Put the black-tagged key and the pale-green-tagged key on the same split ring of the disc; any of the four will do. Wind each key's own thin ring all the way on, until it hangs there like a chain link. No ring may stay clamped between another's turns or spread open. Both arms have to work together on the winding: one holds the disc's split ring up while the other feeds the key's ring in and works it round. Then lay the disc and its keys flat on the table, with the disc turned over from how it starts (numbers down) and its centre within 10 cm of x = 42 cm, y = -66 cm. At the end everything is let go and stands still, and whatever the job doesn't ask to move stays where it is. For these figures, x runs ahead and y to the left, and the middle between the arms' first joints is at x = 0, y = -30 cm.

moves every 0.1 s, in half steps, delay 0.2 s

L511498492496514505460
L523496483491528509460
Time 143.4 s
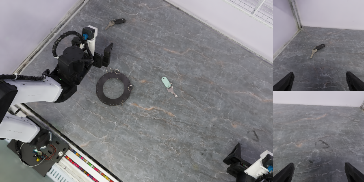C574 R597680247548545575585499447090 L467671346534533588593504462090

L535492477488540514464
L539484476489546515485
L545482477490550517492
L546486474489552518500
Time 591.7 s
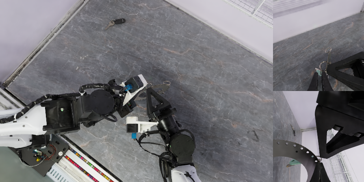C574 R511652293456490589516401496001 L505649295573541554553514417006

hold
L500502500
L503502500
L506504501
L506504501
L506502501
hold
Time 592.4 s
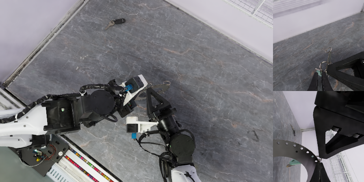C574 R511652293456490589516401496001 L506649295573541554553514417006

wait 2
L504500502
L504500502
L505500504
L505498504
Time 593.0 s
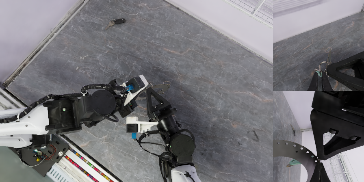C574 R511652293456490589516401496001 L506650295573541554553515417006

L505496504
L504496502
L504494502
L503494500
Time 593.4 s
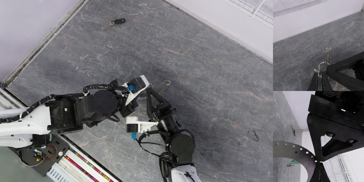C574 R511652293456490589516401496001 L507650295573542554553515417006

L503494500
L503494500
L503494500
L503494500
L501494502
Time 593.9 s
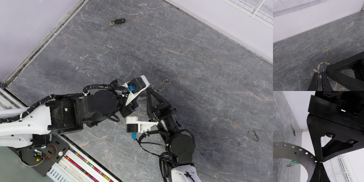C574 R511652293456490589516401496001 L507650295573542554553515416006

L501494502
L501494502
L501494502
L501496502
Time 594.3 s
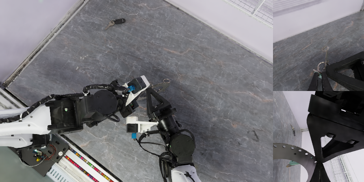C574 R511652293456490589516401496001 L507650295574541553552514416006

hold
hold
hold
hold
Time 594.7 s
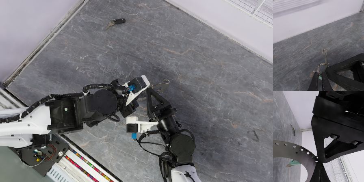C574 R511652293456490589516401496002 L507650295574541553553514416006

hold
hold
hold
hold
hold
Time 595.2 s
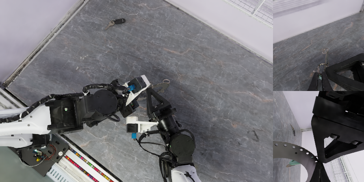C574 R511652293456490589516401496002 L507650295574541553553514416006

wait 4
L497500502
L495500504
L495500504
L496500501
hold
hold
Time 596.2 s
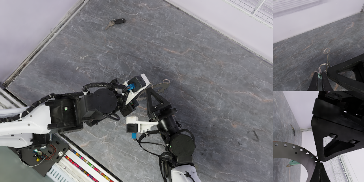C574 R511652293456490589516401496002 L507650295574541554553514417006

hold
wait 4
L499504498
L500504497
L499504498
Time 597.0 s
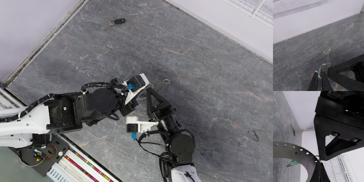C574 R511652293456490589516401496002 L507649295574540554553514417006

L499504498
hold
hold
L499502498500500500494
L499502498500500500494
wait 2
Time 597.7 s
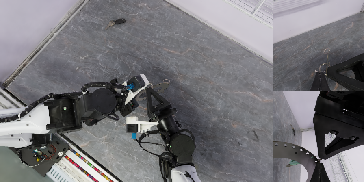C574 R511652293456490589516401496002 L507649295574541554553514416000

hold
hold
hold
hold
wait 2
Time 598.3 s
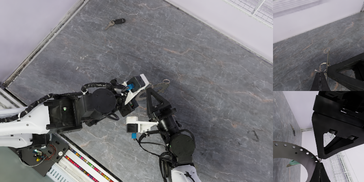C574 R511652293456490589516401496002 L507650295574541554553514416000

L501500502500500500514
L501500502500500500510
L501500502500500500507
hold
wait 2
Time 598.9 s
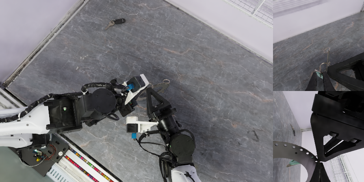C574 R511652293456490589516401496002 L506650295574541554553514416010

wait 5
L502502499
L502504499
L503506500
L503508500
L503508500
L500508500
L500506500
L500506500
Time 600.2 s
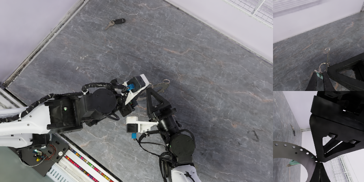C574 R511652293456490589516401496002 L507650295574541554553514416010

L500504500
L500504500
L500504500
hold
hold
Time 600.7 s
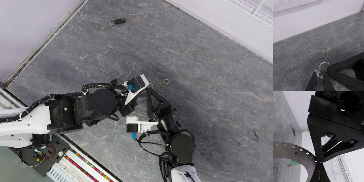C574 R511652293456490589516401496002 L507650295574541553553514416010

hold
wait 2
L501502502
L501504502
L502504503
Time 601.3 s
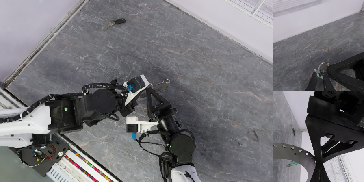C574 R511652293456490589516401496002 L507650295574541553553514416010

L502504503
hold
hold
hold
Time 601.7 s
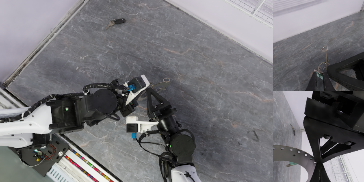C574 R511652293457490590516401496002 L507651295574541553553514416010

hold
hold
hold
hold
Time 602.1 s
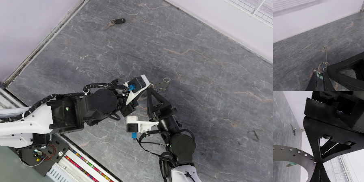C574 R511652293457490590516401496002 L507651295574541553552514416010

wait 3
L500502503
hold
L501502504
hold
hold
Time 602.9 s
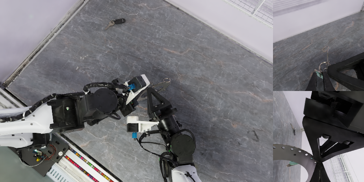C574 R511652293457490590516401497002 L507651296574541553553514416010

hold
hold
hold
hold
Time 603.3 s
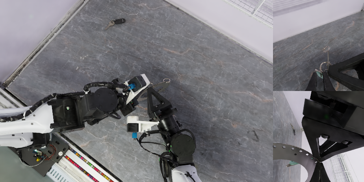C574 R511652293457490590516401497002 L507652296574541554553514416010

hold
hold
hold
hold
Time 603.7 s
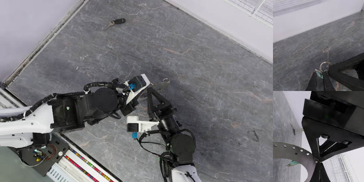C574 R511652293457490590516401497002 L507652296574541554553514416010

hold
hold
hold
hold
